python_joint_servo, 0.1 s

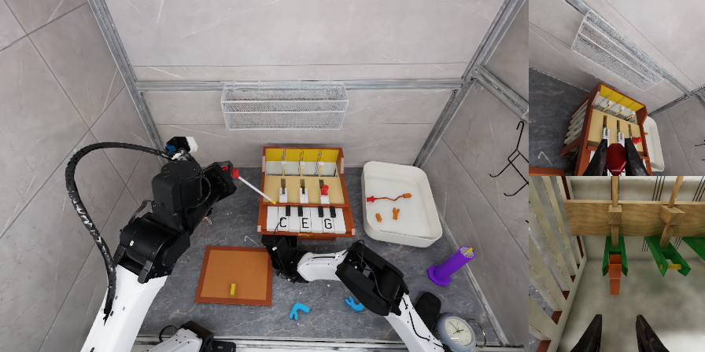R joints 57 136 80 29 54 21, 418 85 59, 97 -1 -26, 0 -100 2, 33. L joints -21 61 92 -46 -9 -42, 292 222 468, 94 -20 -26, 0 -79 61, 17. Camera -102 92 877, 67 7 -73, 8 -100 -2
right.servo_j([0.995, 2.372, 1.404, 0.504, 0.941, 0.363])
right.gripper.move(0.033)
left.servo_j([-0.371, 1.071, 1.612, -0.811, -0.166, -0.724])
left.gripper.move(0.017)

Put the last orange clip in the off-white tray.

right.servo_j([0.986, 2.393, 1.434, 0.509, 0.918, 0.346])
right.gripper.move(0.034)
left.gripper.move(0.000)
